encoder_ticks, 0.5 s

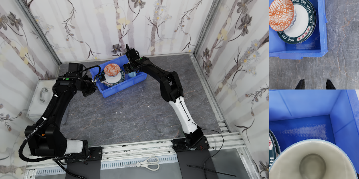R joints 30 142 128 -38 10 10, 557 -12 93, 60 15 -79, 27 -96 2, 85. L joints -7 77 69 -50 14 62, 330 223 205, 47 -29 -83, -87 -32 -38, 30. Camera -187 17 913, 56 -3 -83, -9 -100 -2
2385,3663,3503,1617,2162,2167,85,1967,2919,2833,1477,2206,2757,30

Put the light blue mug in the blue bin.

2389,3665,3472,1663,2156,2176,49,1967,2919,2833,1477,2206,2757,30
